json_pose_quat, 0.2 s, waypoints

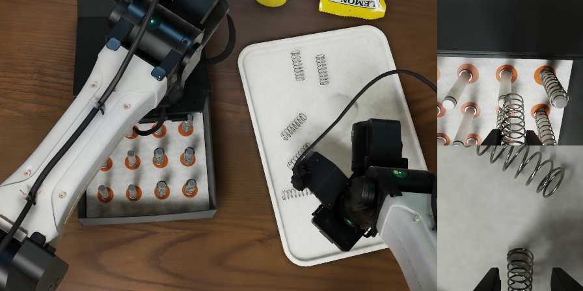R 262 -266 28, 2 -1 -100, 72 -70 1, 29. L 395 -1 129, 5 -3 -100, 9 -100 3, 14. Camera 158 1 872, 24 -10 -96, 0 -99 11
{"right": {"position": [0.262, -0.266, 0.028], "rotation": [0.005, 0.921, 0.390, 0.006], "gripper": 0.029}, "left": {"position": [0.395, -0.001, 0.129], "rotation": [0.014, 0.999, 0.046, 0.022], "gripper": 0.014}}

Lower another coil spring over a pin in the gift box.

{"right": {"position": [0.258, -0.266, 0.018], "rotation": [0.002, 0.920, 0.393, -0.010], "gripper": 0.030}, "left": {"position": [0.392, 0.002, 0.137], "rotation": [0.017, 0.999, 0.043, 0.027], "gripper": 0.000}}
